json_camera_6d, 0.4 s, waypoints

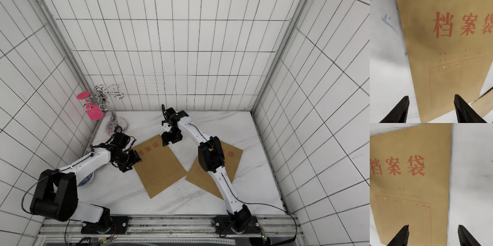R -96 121 975, -36 63 68, 79 -19 59, 60. L -269 223 891, 27 45 85, 79 -60 7, 61. Camera 899, 0 -64 -77
{"right": {"position": [-0.096, 0.121, 0.975], "rotation": [-0.502, -0.750, 0.431, 0.785, -0.186, 0.590], "gripper": 0.060}, "left": {"position": [-0.269, 0.223, 0.891], "rotation": [-0.542, -0.656, 0.525, 0.794, -0.604, 0.065], "gripper": 0.061}}

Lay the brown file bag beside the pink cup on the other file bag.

{"right": {"position": [-0.094, 0.132, 0.970], "rotation": [-0.519, -0.718, 0.464, 0.780, -0.176, 0.600], "gripper": 0.060}, "left": {"position": [-0.270, 0.225, 0.889], "rotation": [-0.554, -0.632, 0.541, 0.785, -0.613, 0.088], "gripper": 0.060}}
